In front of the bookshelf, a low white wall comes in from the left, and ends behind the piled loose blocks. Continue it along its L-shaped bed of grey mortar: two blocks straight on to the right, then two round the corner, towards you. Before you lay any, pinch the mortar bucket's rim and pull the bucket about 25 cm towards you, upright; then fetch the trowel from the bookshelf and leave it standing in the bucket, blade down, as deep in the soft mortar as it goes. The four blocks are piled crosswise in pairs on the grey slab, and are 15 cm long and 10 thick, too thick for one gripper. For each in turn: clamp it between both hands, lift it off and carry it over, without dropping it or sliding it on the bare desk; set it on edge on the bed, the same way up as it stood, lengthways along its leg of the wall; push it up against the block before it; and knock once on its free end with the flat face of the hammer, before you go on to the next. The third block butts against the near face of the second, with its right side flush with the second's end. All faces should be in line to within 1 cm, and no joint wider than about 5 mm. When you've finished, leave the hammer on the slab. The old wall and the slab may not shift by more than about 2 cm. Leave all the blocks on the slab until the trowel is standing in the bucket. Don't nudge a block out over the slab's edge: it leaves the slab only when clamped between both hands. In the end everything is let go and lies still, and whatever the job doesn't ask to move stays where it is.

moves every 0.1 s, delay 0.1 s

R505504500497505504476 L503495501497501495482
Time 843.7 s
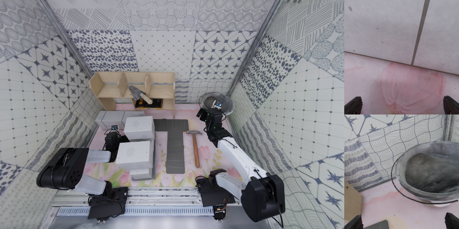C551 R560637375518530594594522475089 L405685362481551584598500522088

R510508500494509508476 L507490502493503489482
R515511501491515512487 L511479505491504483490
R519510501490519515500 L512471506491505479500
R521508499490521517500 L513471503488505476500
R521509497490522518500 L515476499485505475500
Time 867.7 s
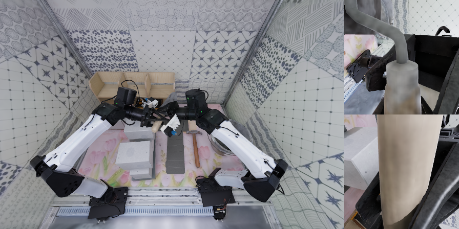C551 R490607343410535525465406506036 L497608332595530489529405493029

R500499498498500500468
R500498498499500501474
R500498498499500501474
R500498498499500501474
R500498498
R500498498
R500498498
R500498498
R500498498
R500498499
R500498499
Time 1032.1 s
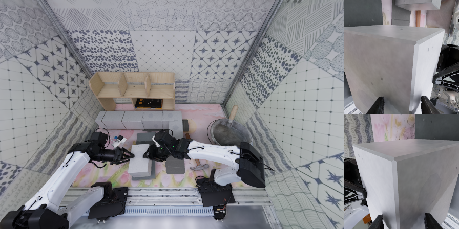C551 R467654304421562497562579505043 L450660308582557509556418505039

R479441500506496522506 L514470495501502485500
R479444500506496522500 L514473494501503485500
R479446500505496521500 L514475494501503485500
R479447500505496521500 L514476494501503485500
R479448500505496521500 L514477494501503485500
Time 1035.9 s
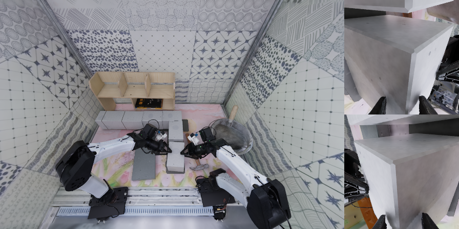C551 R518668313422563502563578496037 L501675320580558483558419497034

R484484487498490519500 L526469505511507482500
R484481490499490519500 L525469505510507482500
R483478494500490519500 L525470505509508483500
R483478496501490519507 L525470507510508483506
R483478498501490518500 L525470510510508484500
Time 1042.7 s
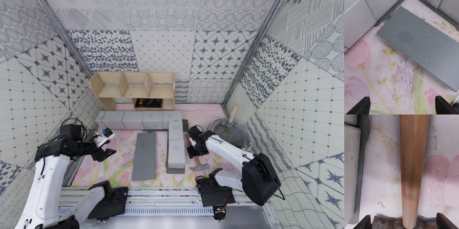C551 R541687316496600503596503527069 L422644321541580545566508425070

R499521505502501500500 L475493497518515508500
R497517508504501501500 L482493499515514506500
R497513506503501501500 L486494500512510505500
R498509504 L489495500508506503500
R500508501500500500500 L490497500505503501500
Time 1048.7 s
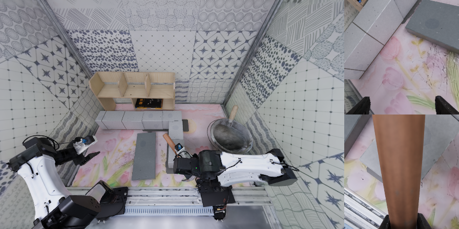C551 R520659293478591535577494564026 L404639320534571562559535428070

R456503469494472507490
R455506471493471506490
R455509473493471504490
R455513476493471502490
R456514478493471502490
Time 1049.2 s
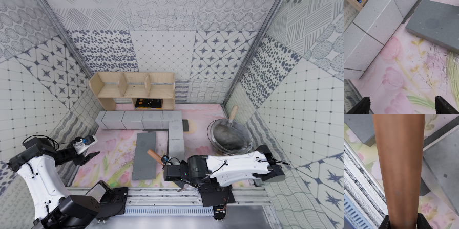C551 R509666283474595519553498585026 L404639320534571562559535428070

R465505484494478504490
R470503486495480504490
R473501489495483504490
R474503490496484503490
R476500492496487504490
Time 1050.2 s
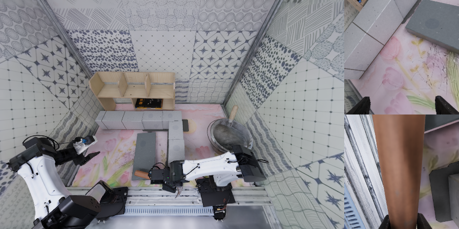C551 R501680276483599503521500598026 L404639320534571562559535428070

R481492498497496504490
R482492498497496504490
R484490498498497505490
R484487498498497506490
R485485498498498506490
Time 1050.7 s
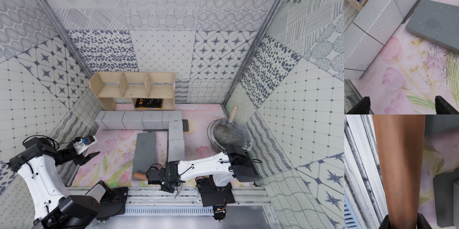C551 R500683276486599502518500598026 L404639320534571562559535428070

R486485498498498506490
R486485498498498506490
R487486498498498506490
R489488499498499505490
R493492499498499503490
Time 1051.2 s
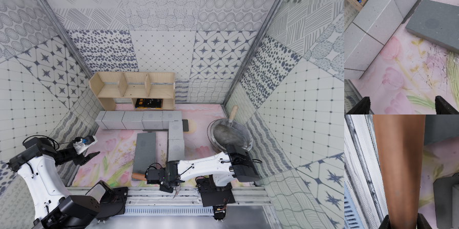C551 R497681276483599501516501599026 L404639320534571562559535428070

R497495500
R499497500
R500498500
hold
hold
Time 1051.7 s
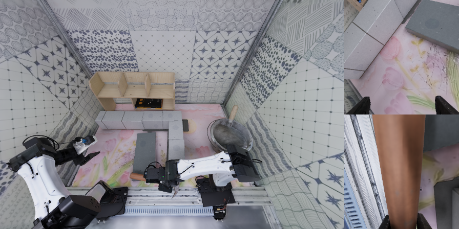C551 R496680276481598500515503599026 L404639320534571562559535428070

R500498515502492501490
R500498530503484501490
R503498542505477501490
R505497545506472500490
R502498513503484500490
R497501492505498500490
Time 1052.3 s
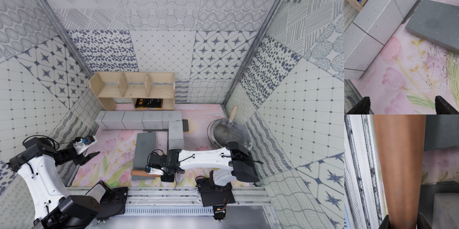C551 R498679284481598492501508600026 L404639320534571562559535428070

R493501489509511500490
R491500485508521501490
R490497490504528500490
R489495498502532499490
R486493510501533497490
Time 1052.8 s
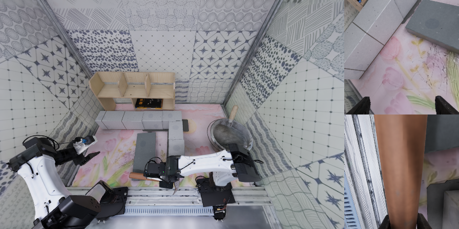C551 R496677279480598499512504599026 L404639320534571562559535428070

R485496516500533494490
R485497517499532493490
R484497518498532493490
R484497519499532493490
R483498520499532493490
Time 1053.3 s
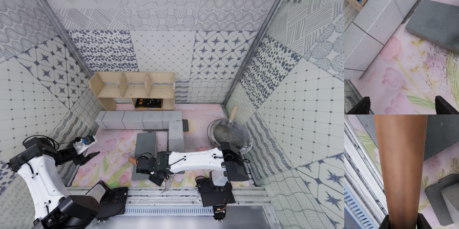C551 R485672283483598503546506588026 L404639320534571562559535428070

R484501522499532492490
R485504523499532492490
R487506524499532492490
R488507523499532491490
R488507523498532491490
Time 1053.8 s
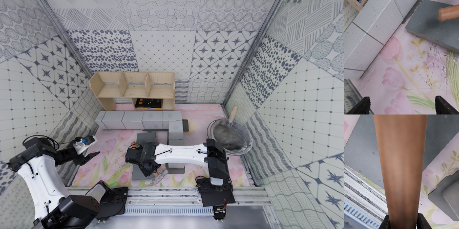C551 R474669292488599505575506566026 L404639320534571562559535428070

R488507523498531491490
R490508522497531491490
R492509519495530490490
R487511519495528492490
R484513518495526494490
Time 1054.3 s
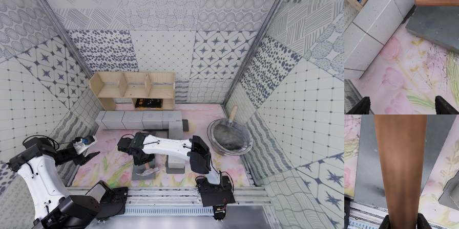C551 R464669303493600506594504535026 L404639320534571562559535428070

R489513510495519495490
R492518506496514496490
R495521502497509497490
R494522502498507498490
R492522503498506499490
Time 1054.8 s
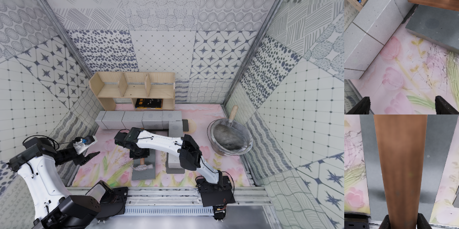C551 R457671309495600505599504517026 L404639320534571562559535428070

R492520503499505499490
R496519501498504498490
R501517498498503497490
R504516497498502496490
R507518496498502495490
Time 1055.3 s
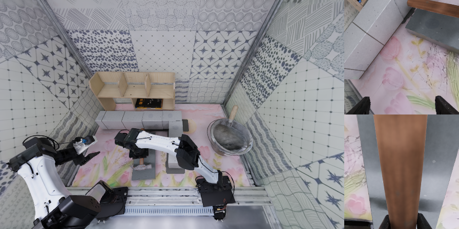C551 R455675310495600504599505514026 L404639320534571562559535428070

R509520495497502494490
R510520495497502493490
R508517496498502494490
R507515496498502495490
R507515496498502495490
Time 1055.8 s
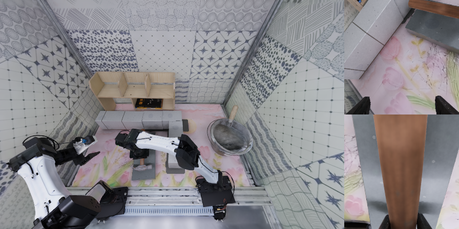C551 R456676310496600504599504514026 L404639320534571562559535428070

R507515496498502495490
R507515496498502495490
R506513497498502495490
R504510497498501496490
R502506498
hold
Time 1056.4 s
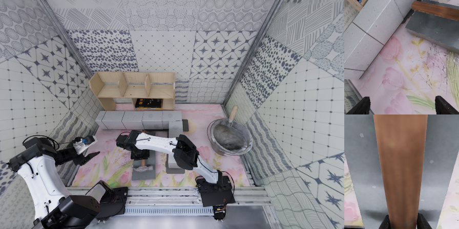C551 R457680310500600503599500512026 L404639320534571562559535428070

R501498499
R501497500
R499505502502500501490
R497512505503500502490
R498518506503501502490
R497518506504501502490
R497513506503500502490
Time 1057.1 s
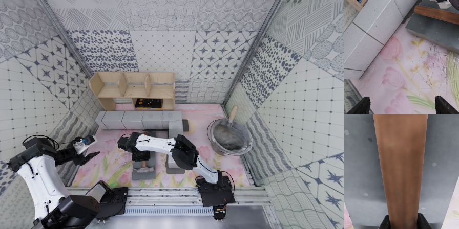C551 R458685309502600502599498512026 L404639320534571562559535428070

R498510506503500501490
R500509505502500499530
R504512504502500497530
R501505503501500500526
R499498502501500503500
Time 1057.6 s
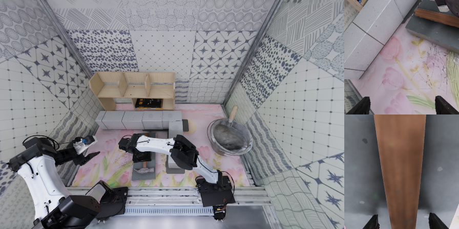C551 R458688309501600502599499511053 L404639320534571562559535428070

R501485502500500506500
R502472503501500509500
R509461503501500508500
R516457503502500506500
R522460500502499504500
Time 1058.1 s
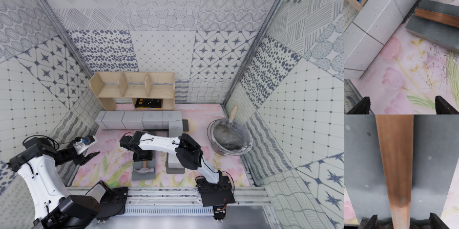C551 R459680308494600500599506510054 L404639320534571562559535428070

R527463498
R527463497502498501500
R526460497502498502500
R525458497502498503500
R525458497502498504500
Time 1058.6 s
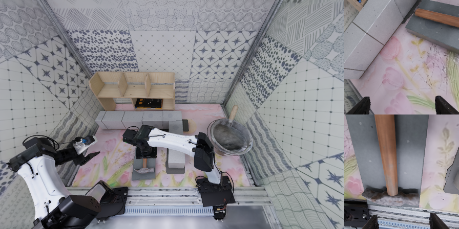C551 R467662306488599500599512510054 L404639320534571562559535428070

R518466499503498504500
R510473502503498505500
R503485504503498503500
R500493505503498502500
R499497505503498502500
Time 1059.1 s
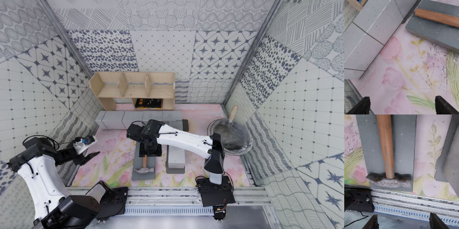C551 R473651304484599500598516510054 L404639320534571562559535428070

R499498505503498501500
R499498505503498501500
R499498506504499501500
R499498505503499501500
R499498505503499501500
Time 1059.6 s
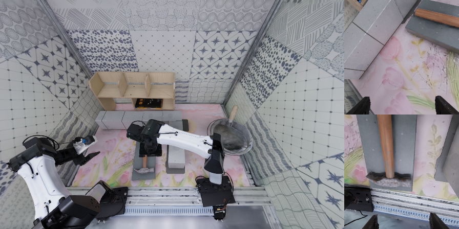C551 R473651304484599500598516511054 L404639320534571562559535428070

R499498505503500501500
R498498504
R498498502
hold
hold
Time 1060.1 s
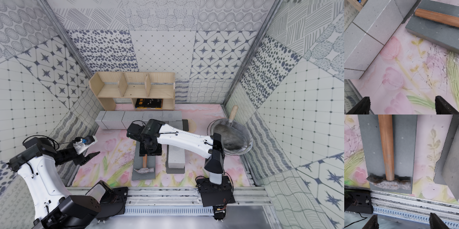C551 R473650306483599502598517512054 L404639320534571562559535428070

hold
hold
hold
hold
hold
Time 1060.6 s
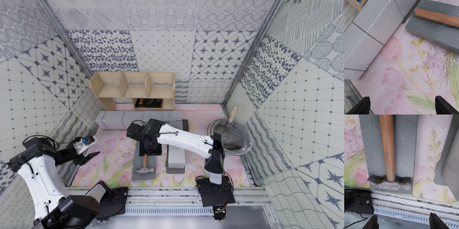C551 R472650306483598502598517512054 L404639320534571562559535428070

hold
hold
hold
hold
hold
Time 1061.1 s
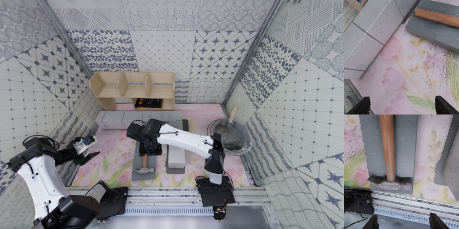C551 R472650306483598503598517512054 L404639320534571562559535428070

hold
hold
hold
hold
hold
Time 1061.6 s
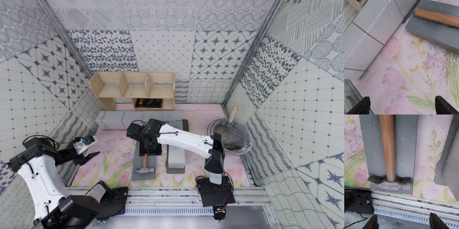C551 R472650306483598503598517512054 L404639320534571562559535428070

done
